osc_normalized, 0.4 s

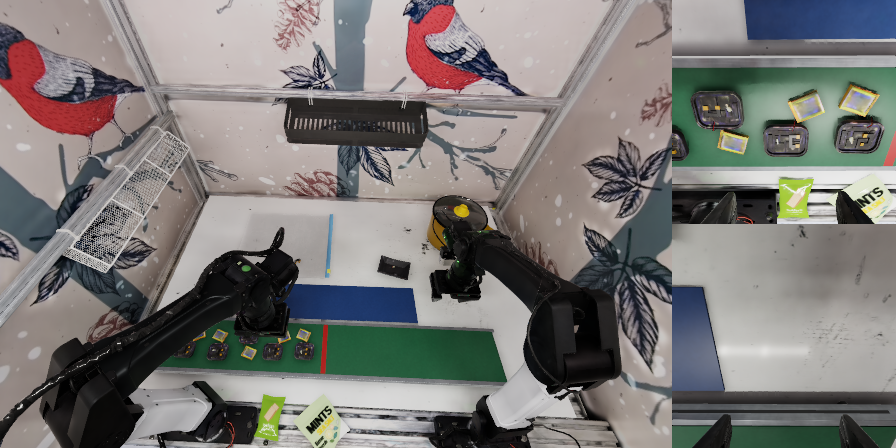R 299 -267 82, 0 0 -100, 0 -100 0, 64. L 169 190 127, -1 0 -100, 0 -100 0, 63. Camera -82 29 809, 66 2 -75, 4 -100 1

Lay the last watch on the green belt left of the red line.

done
